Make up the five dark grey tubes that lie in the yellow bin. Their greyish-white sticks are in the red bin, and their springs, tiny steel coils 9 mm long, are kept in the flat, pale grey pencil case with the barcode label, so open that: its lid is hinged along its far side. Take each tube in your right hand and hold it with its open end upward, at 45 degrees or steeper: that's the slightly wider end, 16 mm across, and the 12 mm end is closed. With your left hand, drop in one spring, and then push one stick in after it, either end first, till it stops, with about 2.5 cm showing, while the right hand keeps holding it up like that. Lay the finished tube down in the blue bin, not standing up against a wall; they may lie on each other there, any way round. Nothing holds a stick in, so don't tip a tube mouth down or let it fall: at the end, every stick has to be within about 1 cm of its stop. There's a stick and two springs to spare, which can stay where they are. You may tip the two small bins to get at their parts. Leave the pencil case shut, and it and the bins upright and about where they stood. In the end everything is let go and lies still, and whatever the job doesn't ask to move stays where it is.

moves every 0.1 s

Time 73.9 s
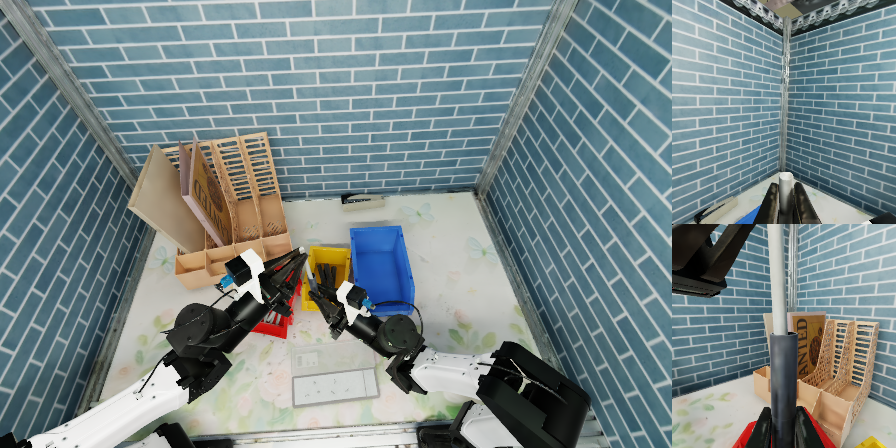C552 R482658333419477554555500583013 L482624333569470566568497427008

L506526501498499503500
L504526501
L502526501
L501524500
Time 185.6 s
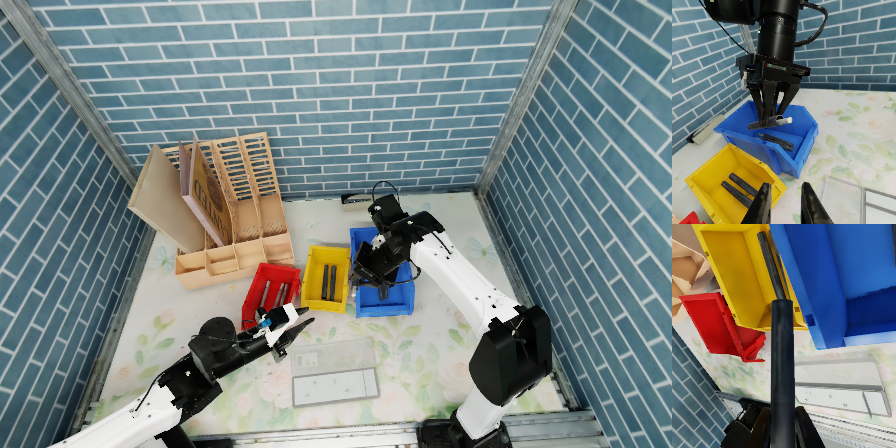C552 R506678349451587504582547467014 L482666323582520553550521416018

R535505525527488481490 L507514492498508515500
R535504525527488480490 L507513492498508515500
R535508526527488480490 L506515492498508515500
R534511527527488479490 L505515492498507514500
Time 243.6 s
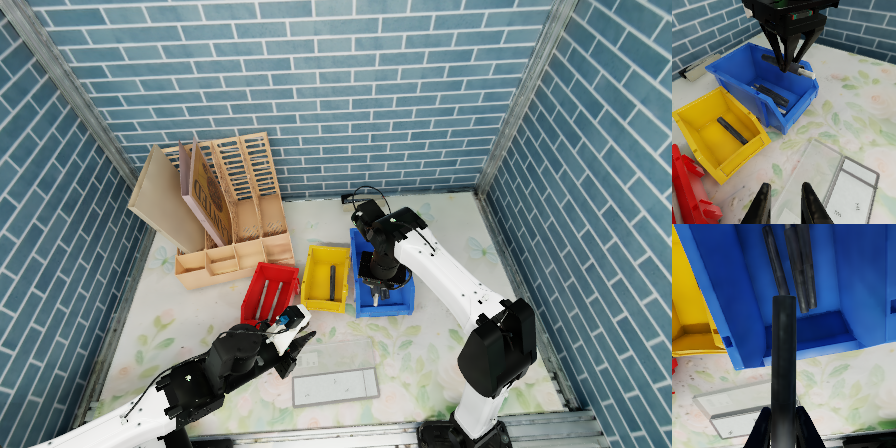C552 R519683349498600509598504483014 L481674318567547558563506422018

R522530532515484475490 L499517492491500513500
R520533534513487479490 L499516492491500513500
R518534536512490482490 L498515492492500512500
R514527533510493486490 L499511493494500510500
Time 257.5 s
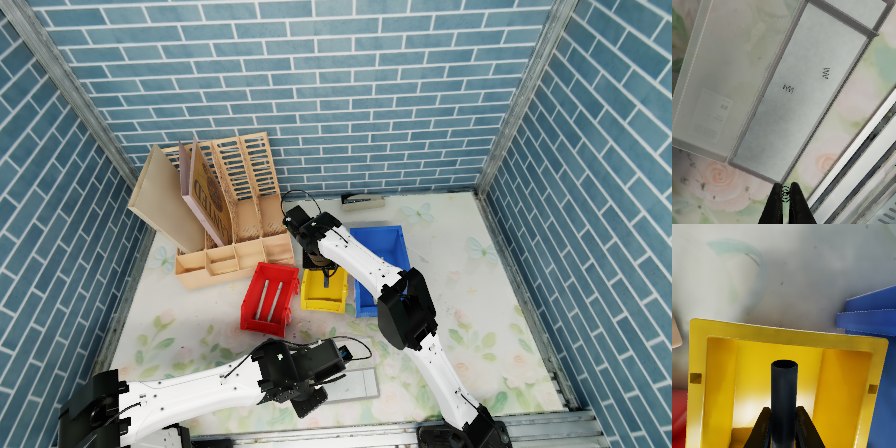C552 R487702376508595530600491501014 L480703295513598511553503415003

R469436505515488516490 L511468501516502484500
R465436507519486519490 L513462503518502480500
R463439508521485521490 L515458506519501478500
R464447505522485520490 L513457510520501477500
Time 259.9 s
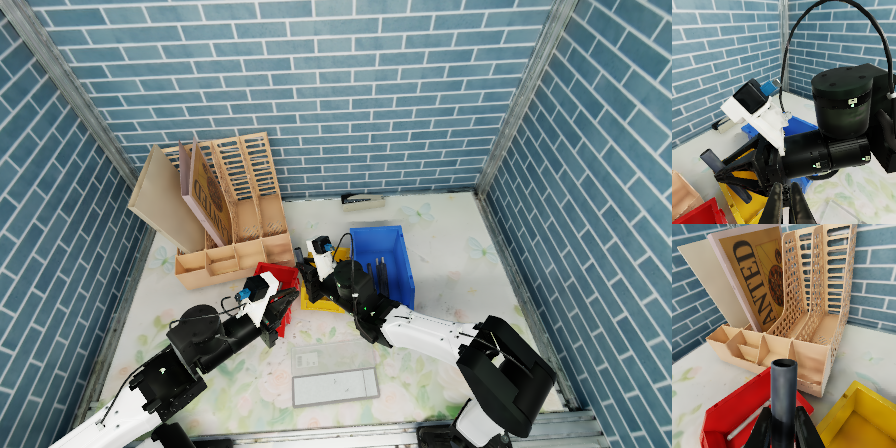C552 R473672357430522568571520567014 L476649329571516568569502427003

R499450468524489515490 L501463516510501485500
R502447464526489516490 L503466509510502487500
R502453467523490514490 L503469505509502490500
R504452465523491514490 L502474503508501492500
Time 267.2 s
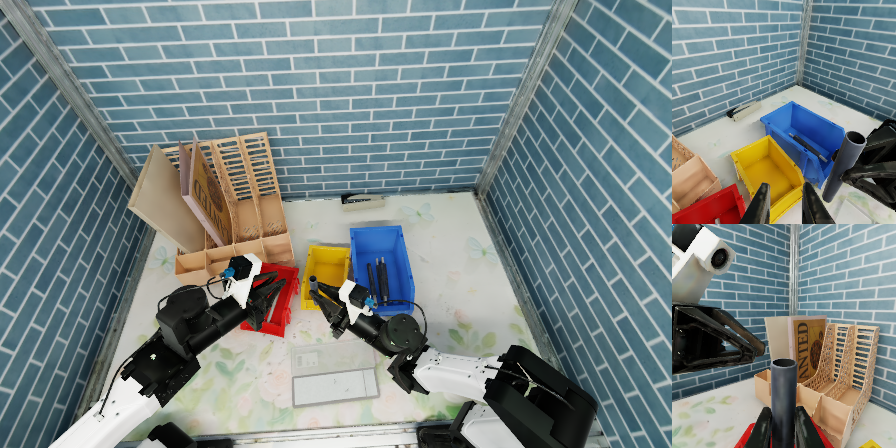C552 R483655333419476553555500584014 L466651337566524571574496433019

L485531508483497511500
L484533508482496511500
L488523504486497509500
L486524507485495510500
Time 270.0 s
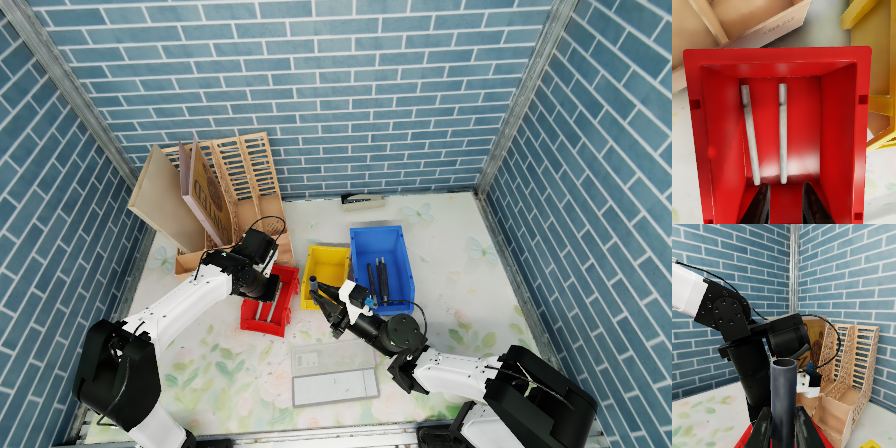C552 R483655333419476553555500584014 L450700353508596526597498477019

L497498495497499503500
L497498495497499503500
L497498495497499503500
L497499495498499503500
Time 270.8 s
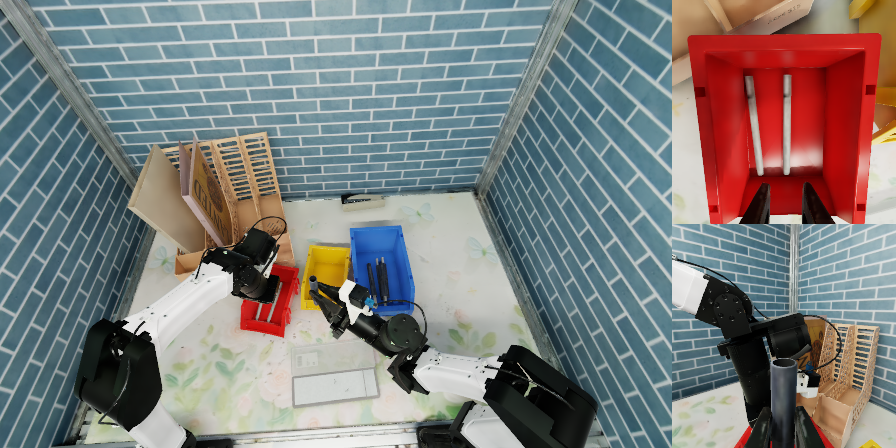C552 R483655333419476553555500584014 L449700351504597523598501478019

hold
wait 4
L502502508499501499500
L504504515498501500500
L508510525497502500500
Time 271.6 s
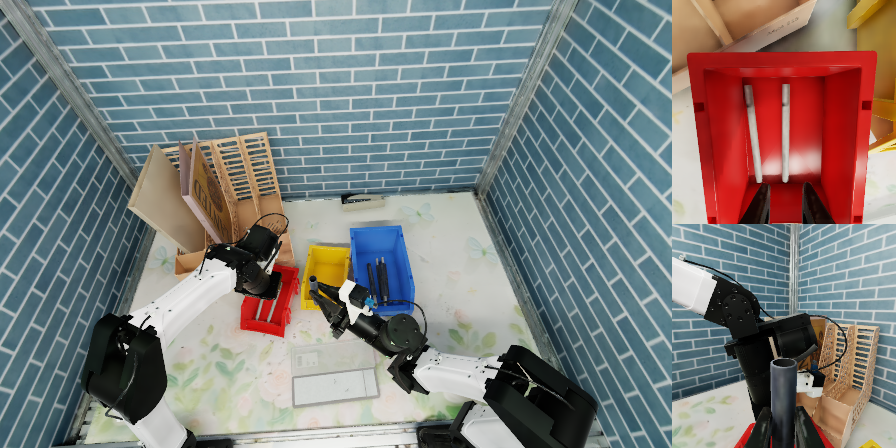C552 R483655333419476553555500584014 L450700355504597523598501478019

L511515530495502500500
L509515527495502500500
L506518522496501500500
L504520515497501500500
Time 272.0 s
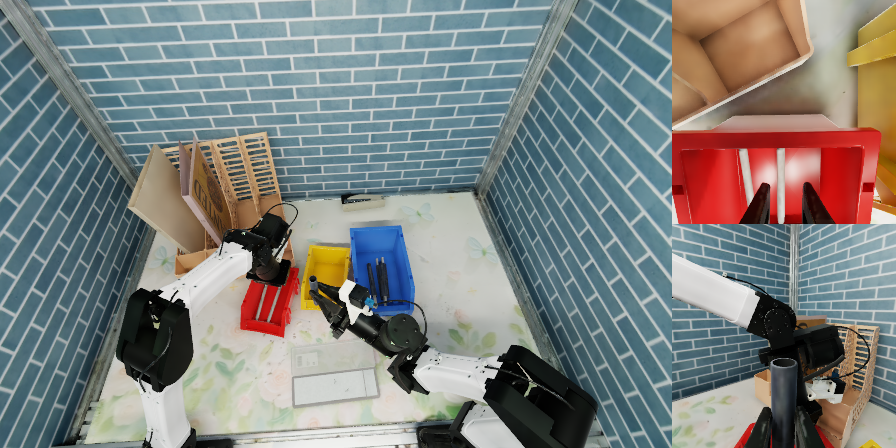C552 R483655333419476553555500584014 L454705365503598520597501478019

L503519512
L502519508
L500517505
L499515502
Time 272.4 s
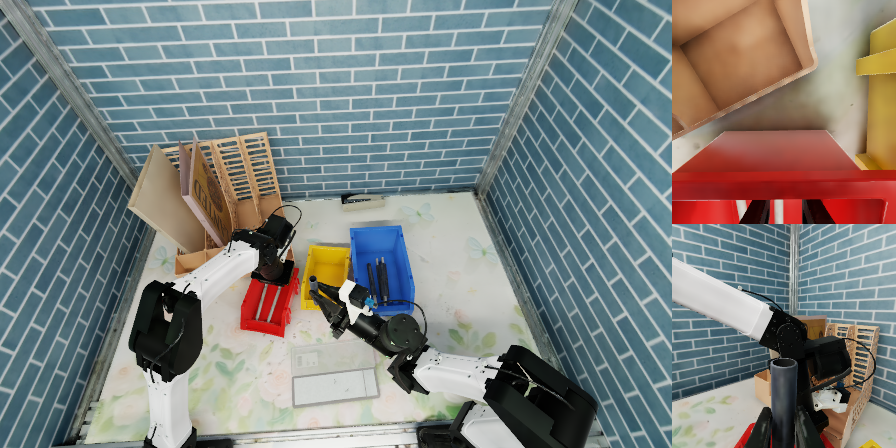C552 R483655333419476553555500584014 L455710367503598519597502478019

L498516500
L497518497
L497517497497501499500
L497517497497501500500
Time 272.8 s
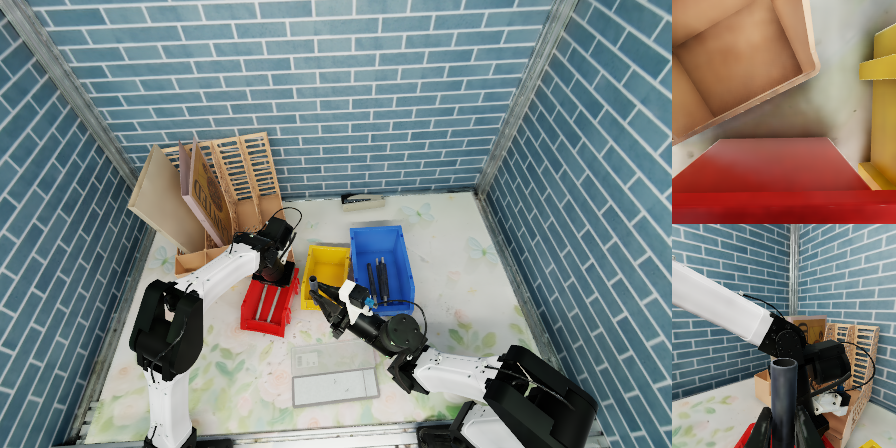C552 R483655333419476553555500584014 L455713368503598520597501478019

L496518495497501500500
L495517495497501500500
L496514495497501500500
L496511496497501499500
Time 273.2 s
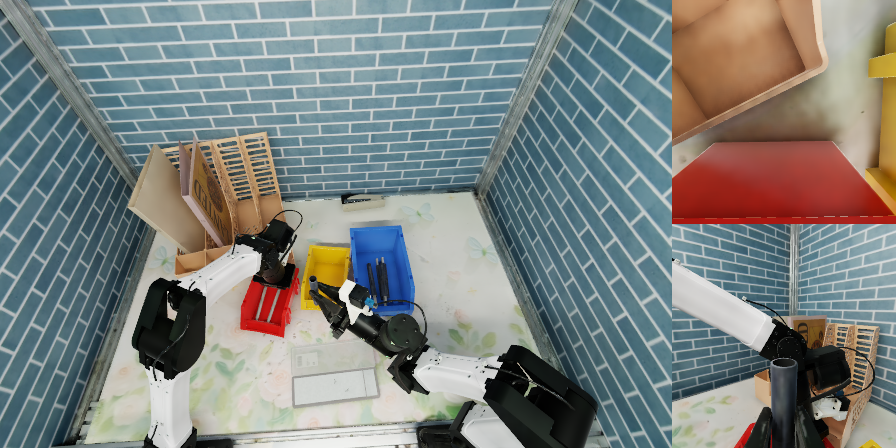C552 R483655333419476553555500584014 L455715367503598519597502478019

L496510496
L496509496
L497509496
L496509495
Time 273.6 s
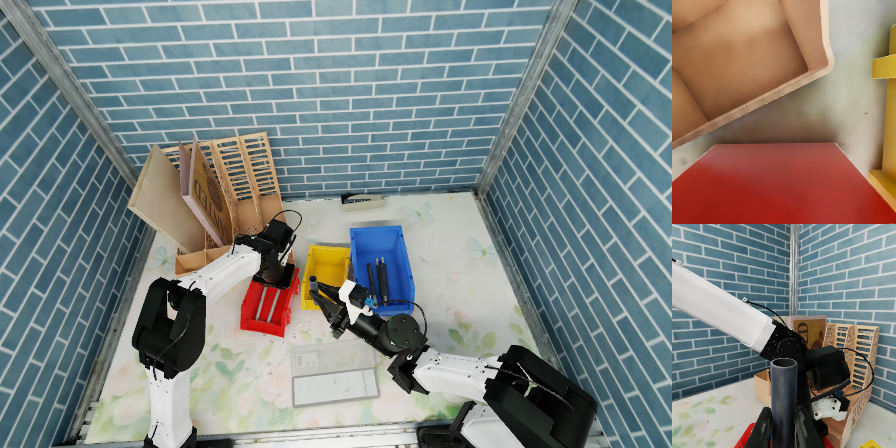C552 R483655333419476553555500584014 L454716367503598519597501478019

L497508495
L498505497
L500502499
hold
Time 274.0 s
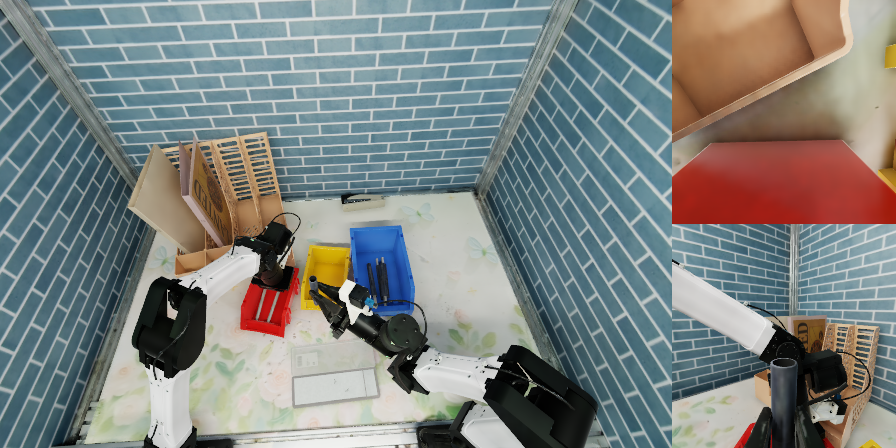C552 R483655333419476553555500584014 L454718366503598517597501477019

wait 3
L499502500
L498505501
L498506501
L498508501
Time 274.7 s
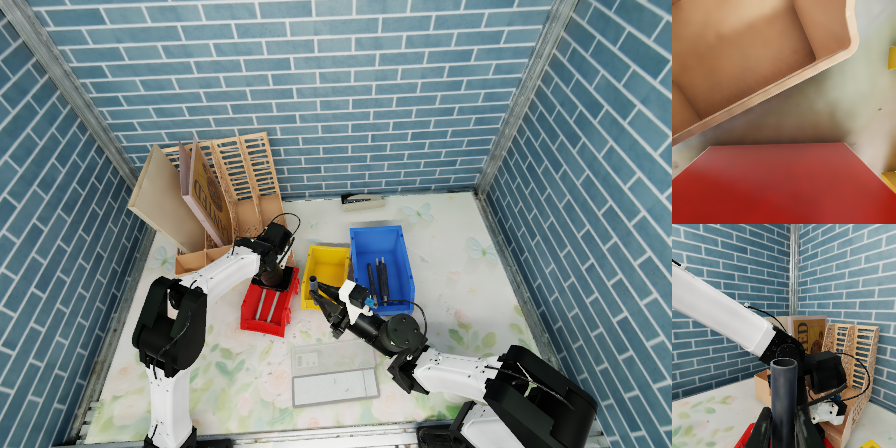C552 R483655333419476553555500584014 L453719367504598517597500477019

L499509500
L499508500
L500505500
L500502500
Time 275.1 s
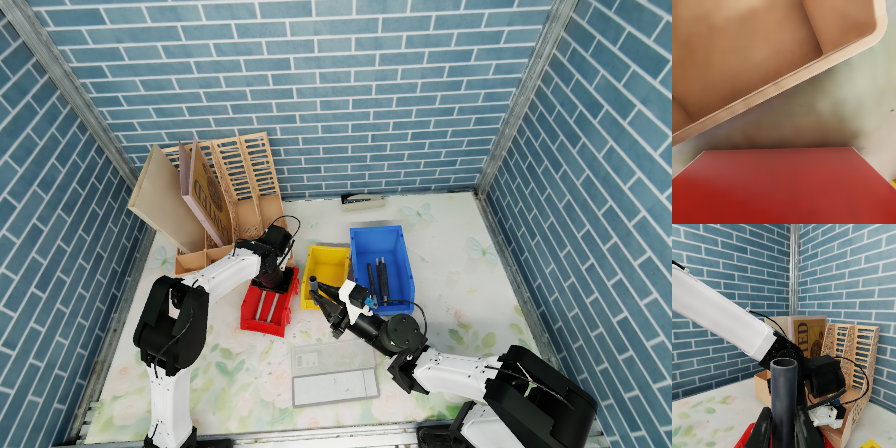C552 R483655333419476553555500584014 L453721366503599517597501477019

hold
hold
L500501501501500500487
L500501501501500500487
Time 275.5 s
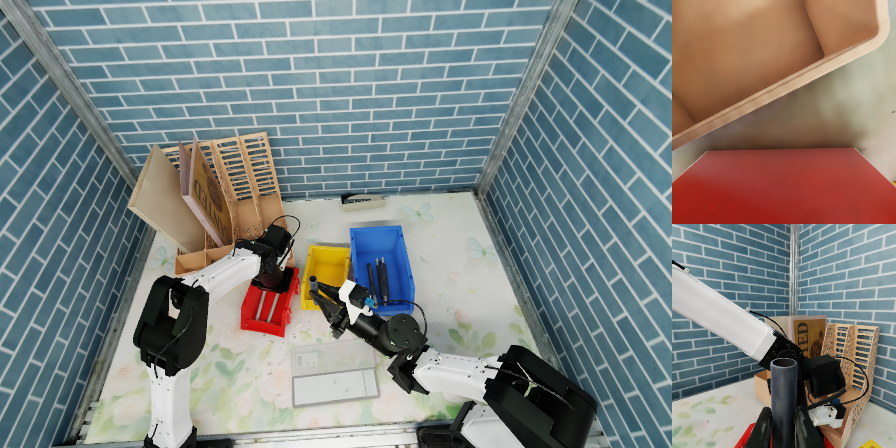C552 R483655333419476553555500584014 L453721367503598517597501477010

L501501500500500500494
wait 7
L501486500501500500500
L501471500502500499500
L504456498503501498500
L507441497505502497500
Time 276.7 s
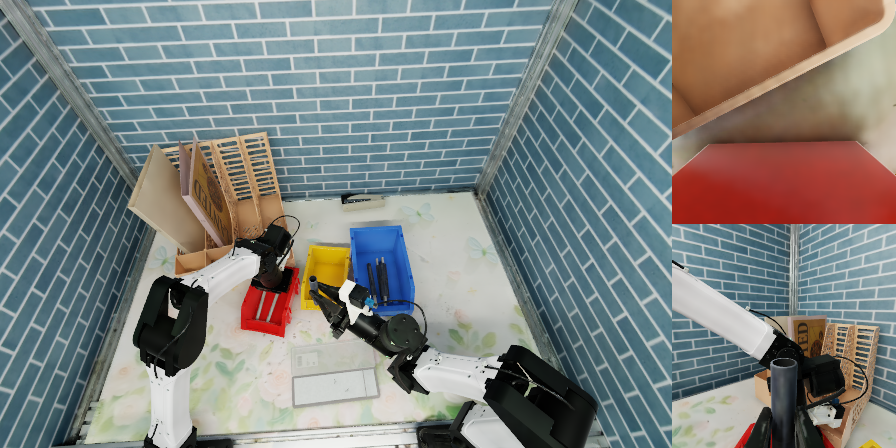C552 R483655333419476553555500584014 L453720366503599515597501477008

L512423498510504494500
L516413498514506492500
L520414498518507489500
L523421499521507488500
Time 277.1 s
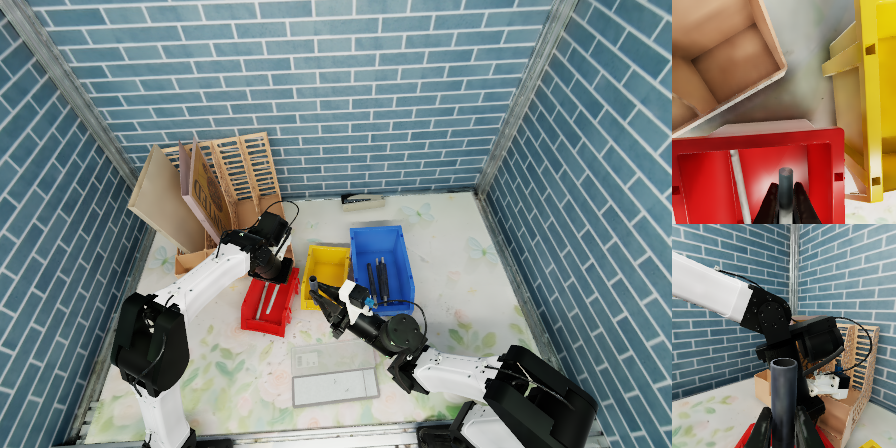C552 R483655333419476553555500584014 L458699365511595527596497472008

L525428502523508487500
L526435505524508486500
L526440506525507486500
L525440507526507485500
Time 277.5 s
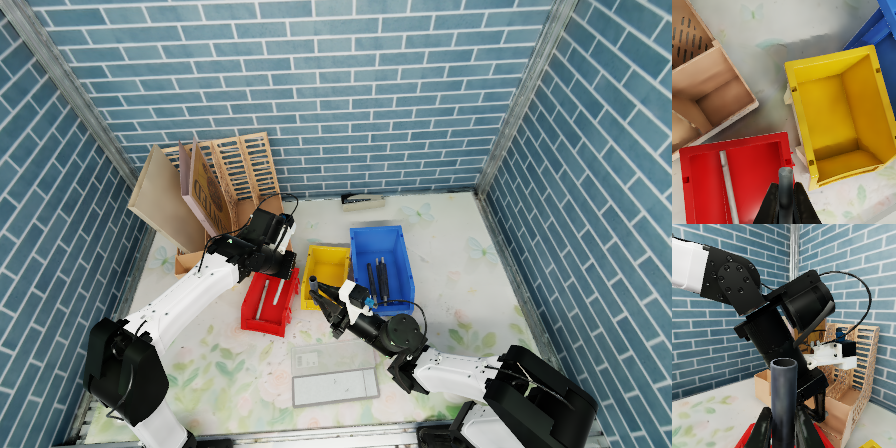C552 R483655333419476553555500584014 L465685365524587544593492464008

L525438505527507484500
L524434504528507483500
L522431502529507483500
L520429500529507483500
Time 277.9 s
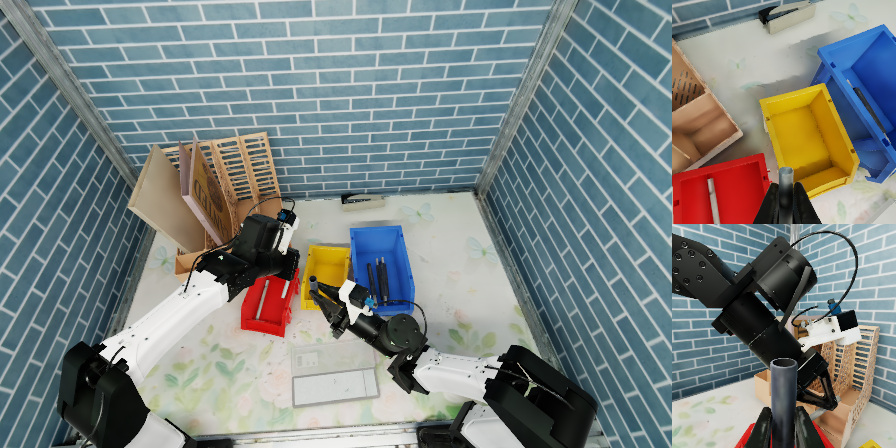C552 R483655333419476553555500584014 L470675364535574557590490458008

L518426496530507483500
L516424494530507482500
L514421489530507482500
L512418486530507482500
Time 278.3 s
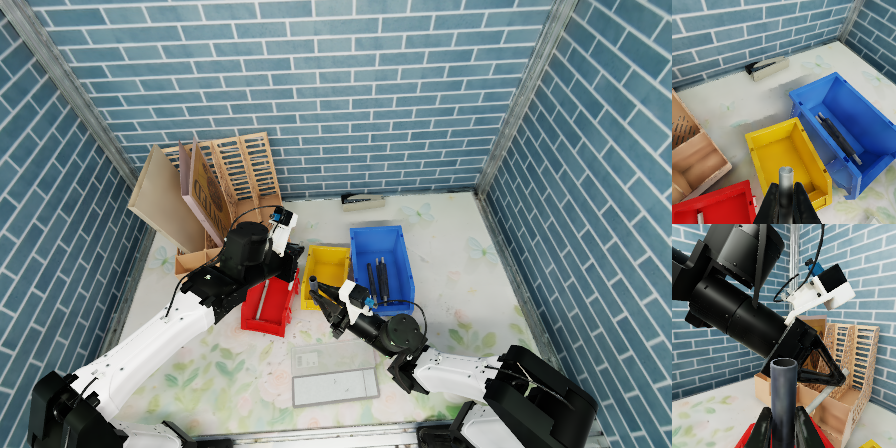C552 R483655333419476553555500584014 L475660361549553569585489448008

L509416481530507482500
L507415477530508482500
L503416473530508482500
L501417470530508482500
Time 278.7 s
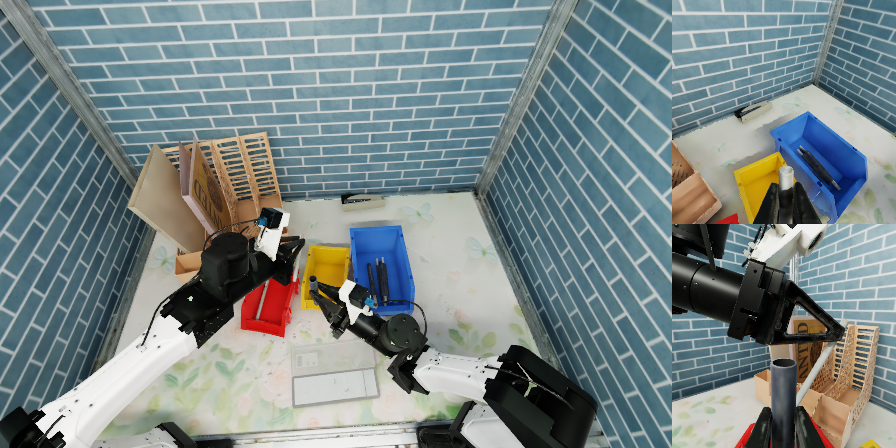C552 R483655333419476553555500584014 L477646356559532575580490441008

L499419465529508482500
L497420462529508482500
L494421458529507481500
L492422455529507481500
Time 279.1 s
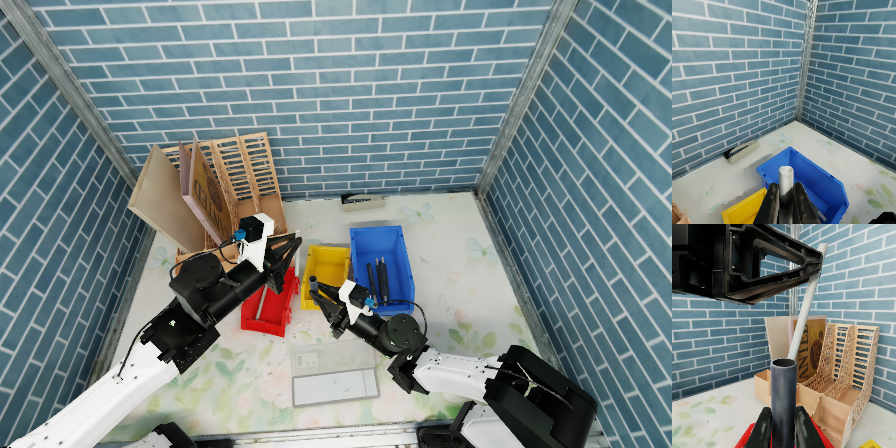C552 R483655333419476553555500584014 L478630346567507574574494433008

L493430456526505482500
L494436459524504483500
L501456471517502488500
L505473483512500492500
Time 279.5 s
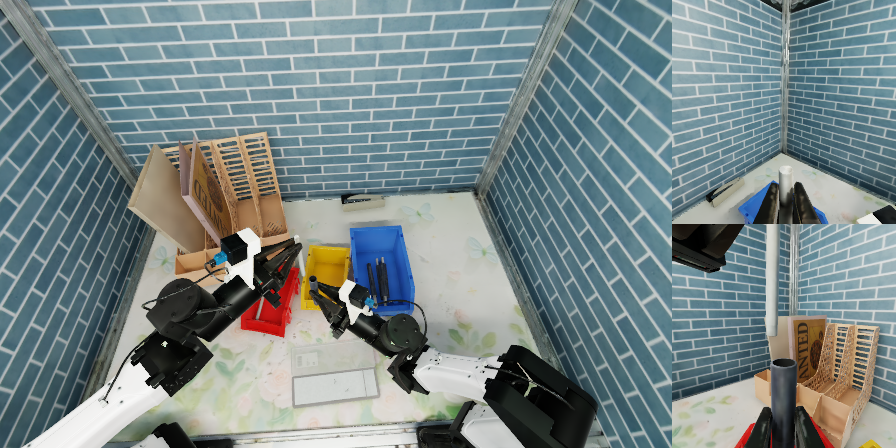C552 R483655333419476553555500584014 L480617334573484567568499426008

L506485491508498494500
L505491496505498496500
L501489497505497496500
L497486497505497495500
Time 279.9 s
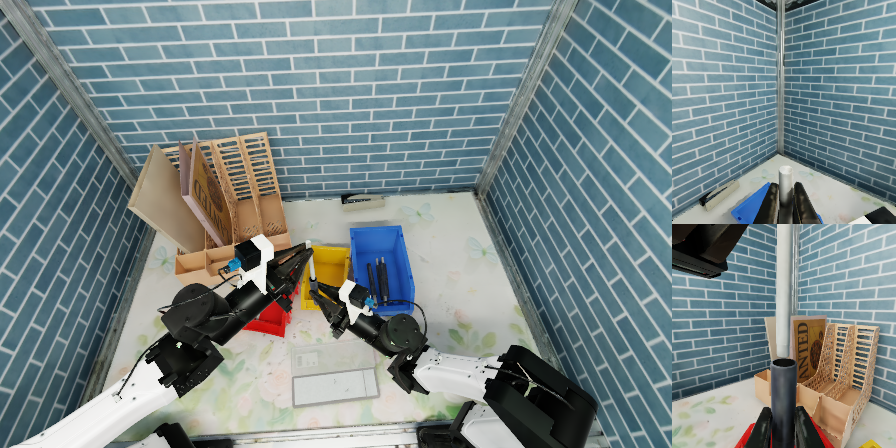C552 R483655333419476553555500584014 L485619333573483566567500426008

L495486496505498495500
L496489496505498496500
L497490496504498496500
L496488496504498496500
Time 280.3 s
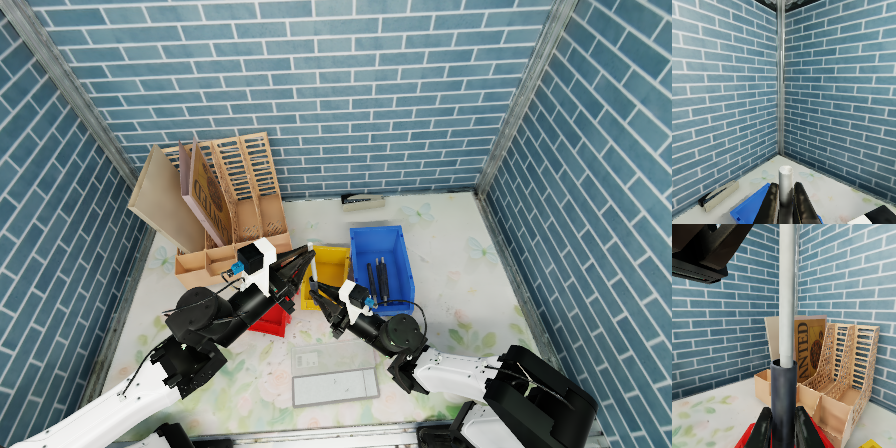C552 R483655333419476553555500584014 L485621333573482566567500426008

L495489497504498496500
L494491497504499497500
L495491497503499497500
L495491497503499498500
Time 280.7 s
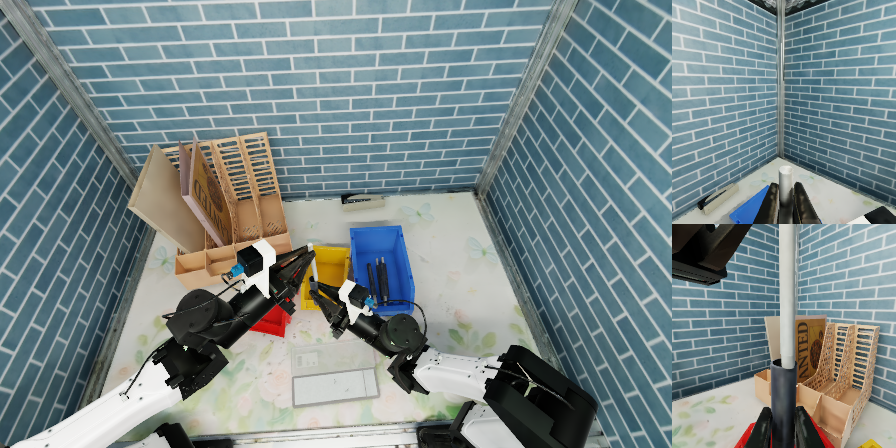C552 R483655333419476553555500584014 L485621333573481566567500426008

L495491498503499498500
L495491498503498498500
L495491498502498498500
L495491498502499498500
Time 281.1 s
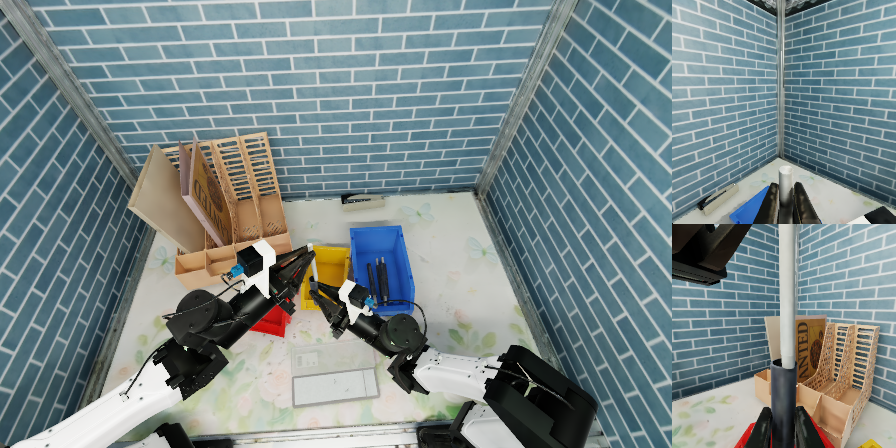C552 R483655333419476553555500584014 L485620333572480566567500426008

L495491498502499498500
L495492498502499498500
L496492497
L496492498
L497494498
L499496499
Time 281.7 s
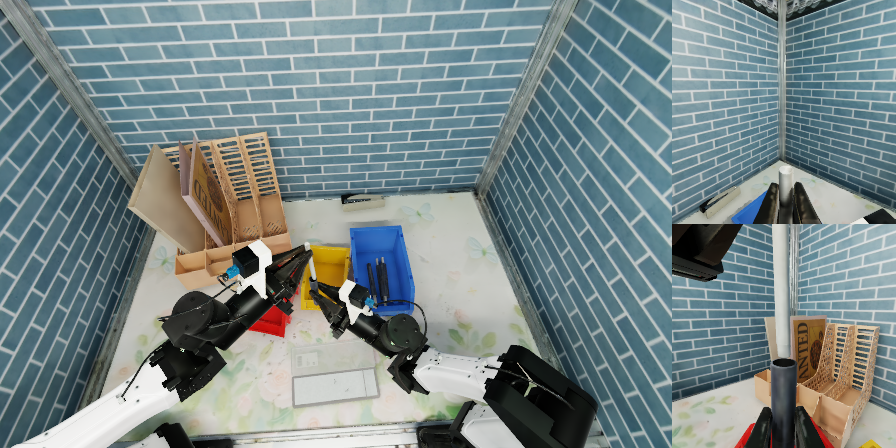C552 R483655333419476553555500584014 L484619332572479566568500427008

L500498500
hold
hold
hold
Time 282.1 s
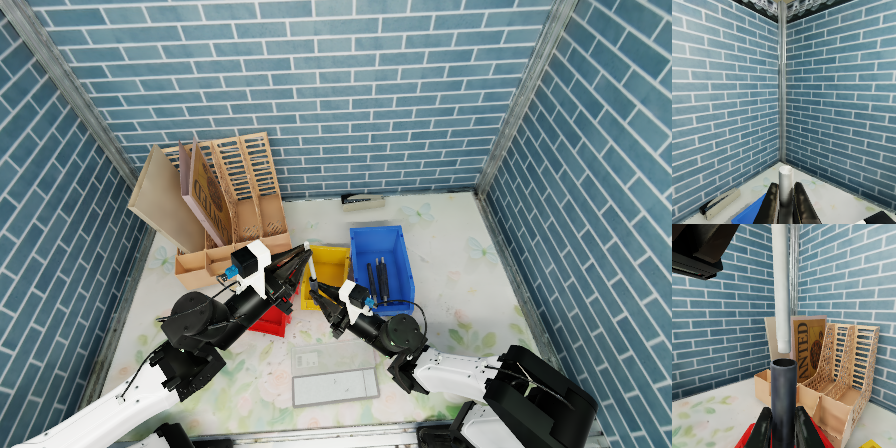C552 R483655333419476553555500584014 L484618332571478566568500427008

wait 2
L496496495501500499500
L491491490502500498500
L493494492
L497500496
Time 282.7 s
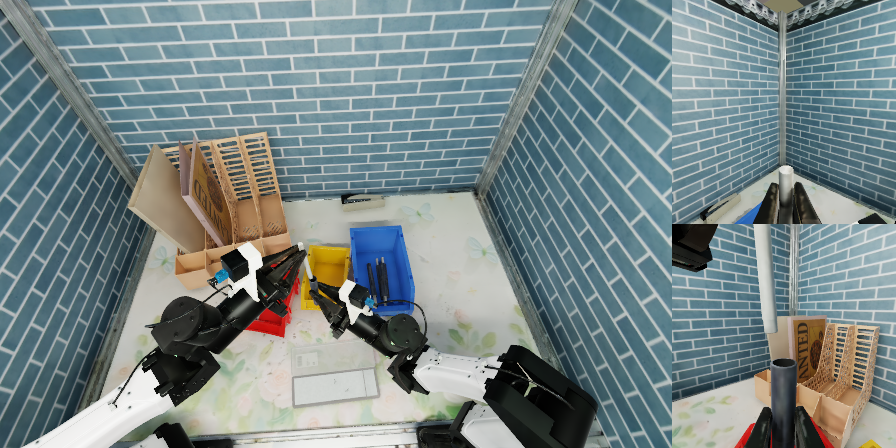C552 R483655333419476553555500584014 L482615330571474566568500427008

L503508502499500502500
L506514505497500503500
L506514506497500503500
L506514506497500503500
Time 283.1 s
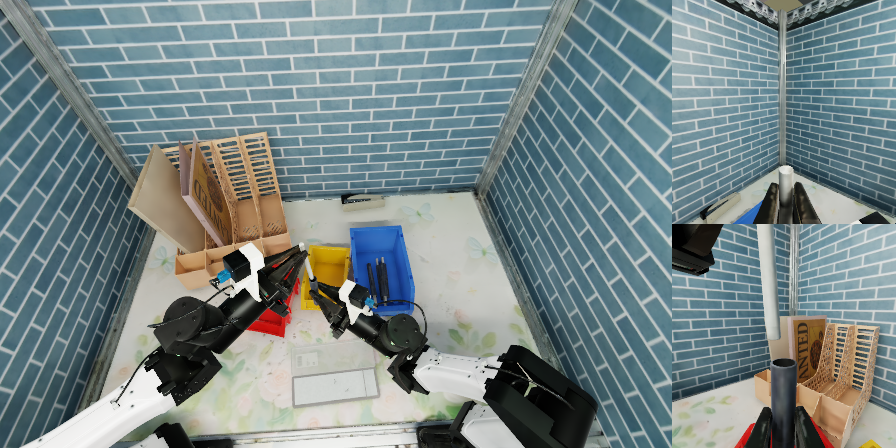C552 R483655333419476553555500584014 L482617331571475566568500427008

L504511505498500503500
L503509503
L503507502
L503507501
L503507502
L503507502
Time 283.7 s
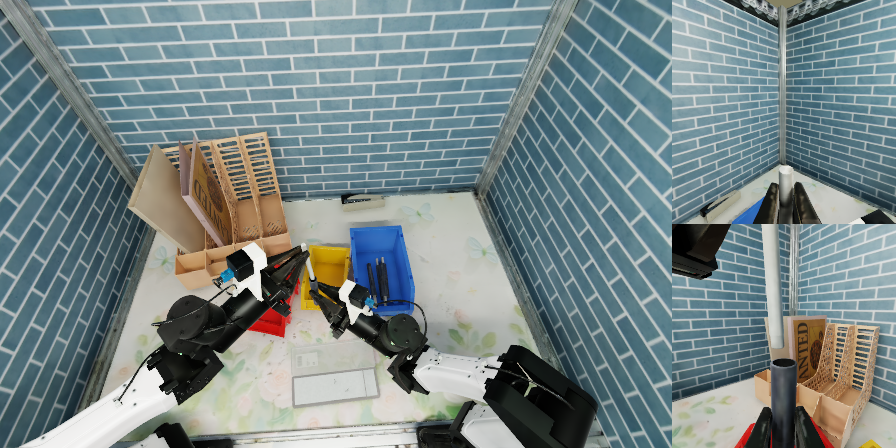C552 R483655333419476553555500584014 L483618331571476566568500427008

L503507501
L502505501
L501503500
hold
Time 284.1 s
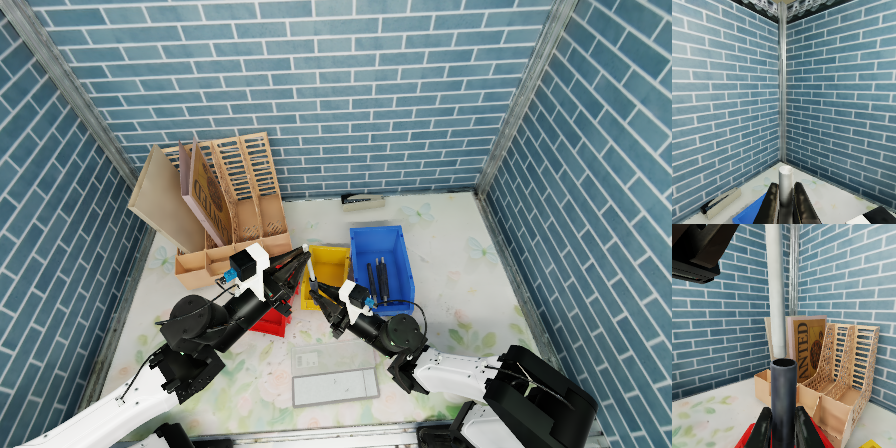C552 R483655333419476553555500584014 L483619332571478566568501427008

hold
L499500499
L497498498500500499500
L498500499
L500501500500500500500
L500501501
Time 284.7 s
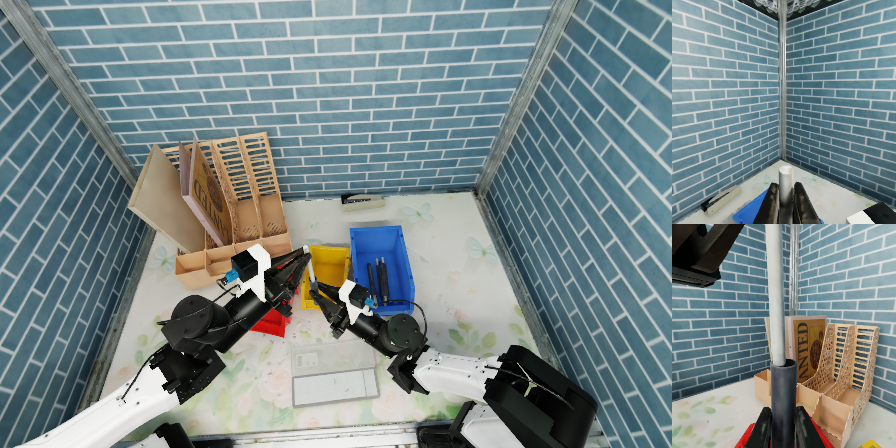C552 R483655333419476553555500584014 L483620332571479567568501427008

L500500501501501499500
L500502502
L500504503
L500506505
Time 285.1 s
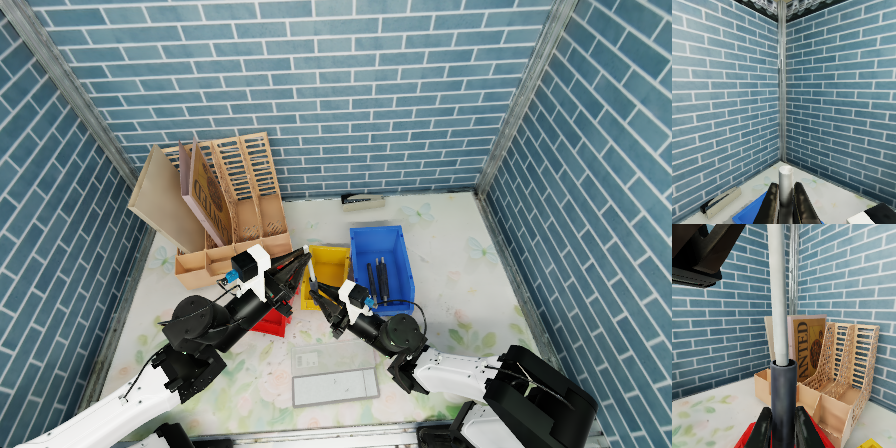C552 R483656333419476553555500584014 L483621332571477566568501427008

L500507506
L500509504
L499506500
L498502498500500498500
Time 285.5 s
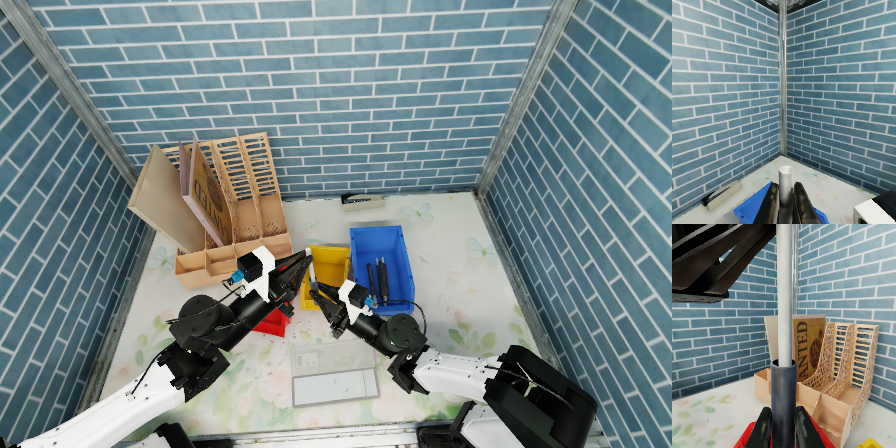C552 R483656333419477553555500584014 L484626334572481567568501427008

L498497498
L498494498501500497500
L498492498502500497500
L498492498502500497500
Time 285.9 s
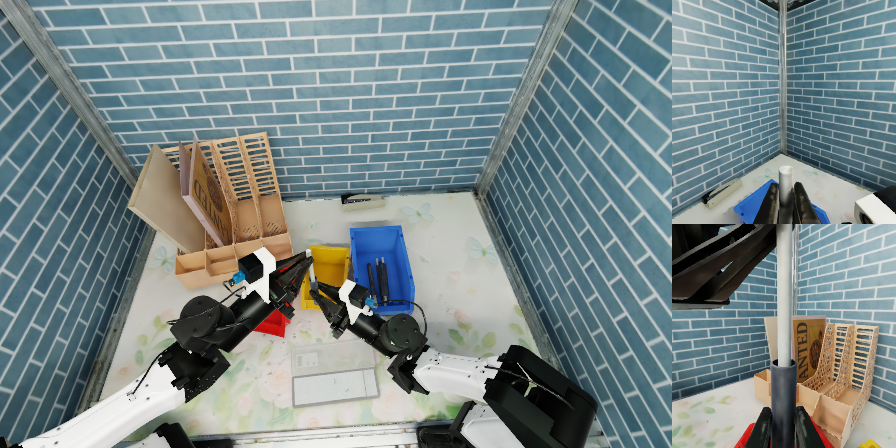C552 R483655333419476553555500584014 L484626334572481567568501427008

L498493498502500497500
L498493498501500497500
L498494498
L498494499
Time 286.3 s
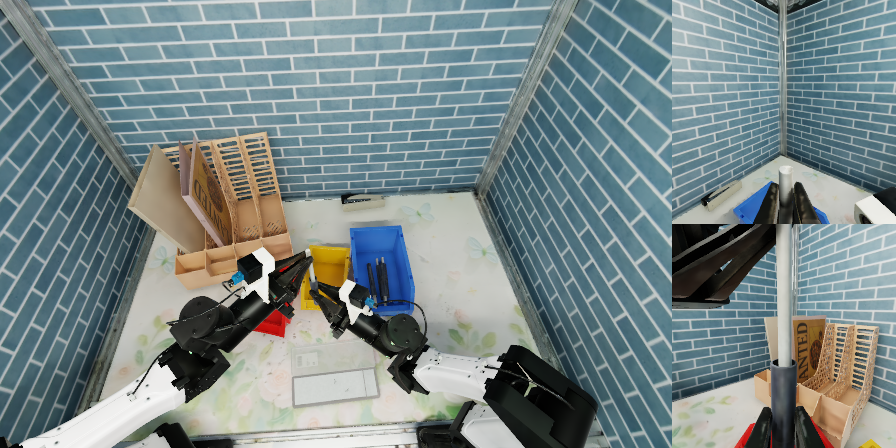C552 R483655333419476553555500584014 L484626334572480567568501427008

L498495499
L498495499
L498496499
L499498499
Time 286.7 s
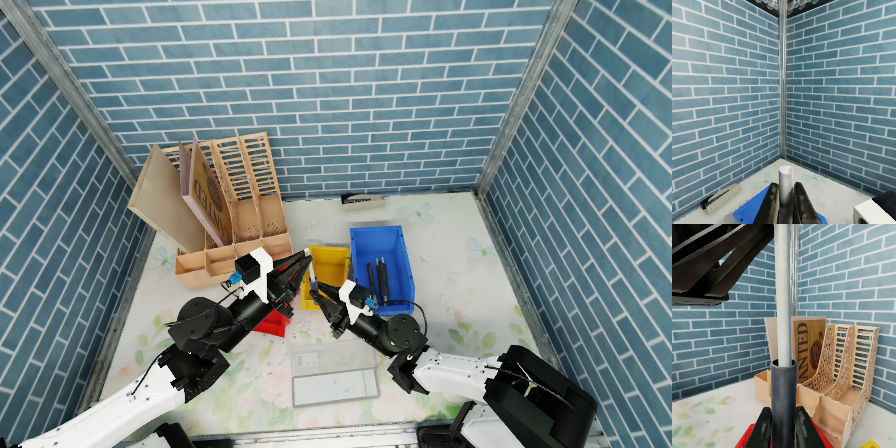C552 R483655333419476553555500584014 L483624333572478566568501427008

hold
hold
L500502501
L500502501
L500502501
hold
L500502501
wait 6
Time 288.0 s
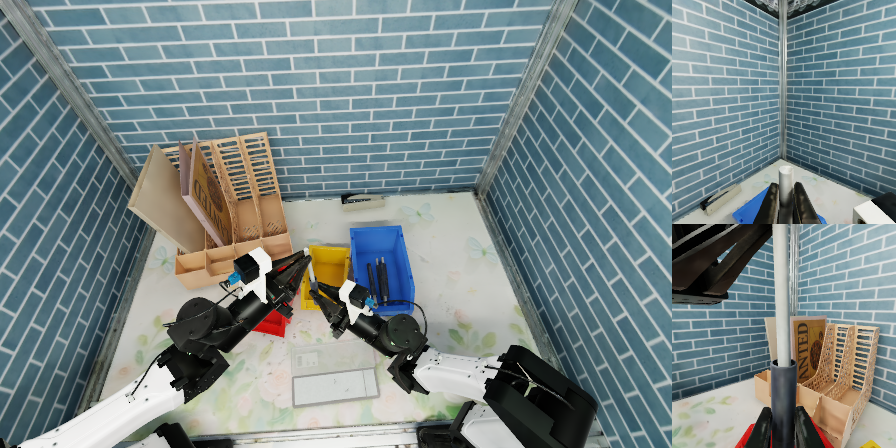C552 R483655333419476553555500584014 L483624333571478566568500427008

hold
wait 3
L502504499
L502508500
L503517501499500501500
